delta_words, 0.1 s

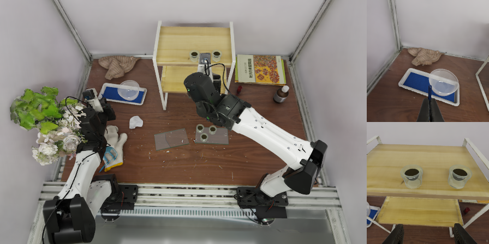R 55 601 487, 1 37 93, 100 -2 0, 59. L -341 750 487, -9 26 96, 99 -8 11, 2. Camera 949, -2 89 46, 100 2 0

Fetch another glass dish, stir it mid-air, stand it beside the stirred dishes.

R right 30 up 14 away 6 tipaway 1 cw 2 tipleft 1 close 1 L right 0 close 2
